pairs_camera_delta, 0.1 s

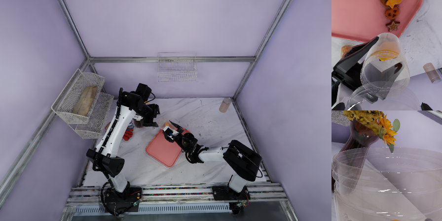R 10 96 834, -63 -60 49, 66 -74 -6, 63. L -47 50 738, 46 40 79, 11 -91 40, 66. Camera 899, 0 -63 -78

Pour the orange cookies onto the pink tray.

R: grip=-12 | L: position x=-1 y=+0 z=-2 rotation rx=+0.1 ry=+0.1 rz=-0.1 grip=-16
